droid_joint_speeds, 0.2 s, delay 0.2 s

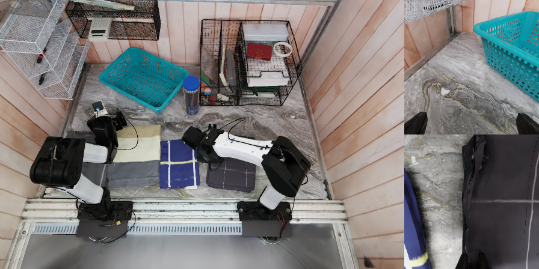R joints 54 93 57 -49 17 57, 208 -101 53, 28 -10 -95, -10 -99 8, 9. L joints -4 90 20 52 -23 -8, 381 343 94, 90 33 -30, 35 -94 1, 87. Camera -169 -47 950, 47 -1 -88, 0 -100 2

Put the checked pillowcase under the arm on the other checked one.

[0.02, 0.01, -0.01, 0.06, 0.02, 0.01, 0.64, 0.00, 0.00, 0.00, 0.00, 0.00, 0.00, 0.00]
